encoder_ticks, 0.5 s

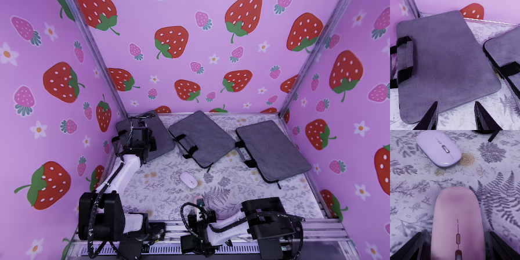R joints 98 117 62 -33 51 89, 82 42 13, 76 12 -64, 15 -99 0, 80. L joints -3 76 52 -17 -10 -8, 385 313 175, 74 13 -66, 17 -99 -1, 44. Camera -123 63 879, 64 0 -77, -1 -100 -1
3167,3383,2751,1667,2627,3063,80,2011,2914,2636,1850,1935,1956,44

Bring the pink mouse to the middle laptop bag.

3167,3381,2756,1651,2619,3062,63,2011,2914,2636,1850,1935,1956,45
